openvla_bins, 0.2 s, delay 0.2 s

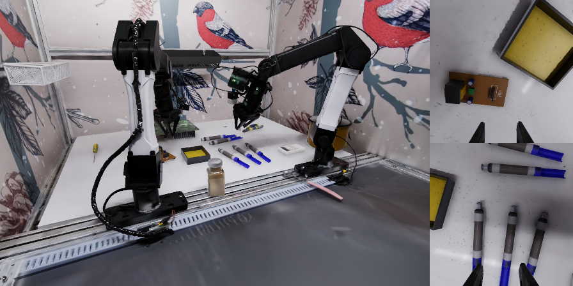R 102 -70 879, -25 68 69, 81 -24 53, 37. L -175 -42 862, 7 90 42, 79 20 -57, 31. Camera 390, 0 -93 -37

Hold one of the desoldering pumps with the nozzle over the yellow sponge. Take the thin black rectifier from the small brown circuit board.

125 139 129 130 128 130 101 127 133 130 127 131 131 82
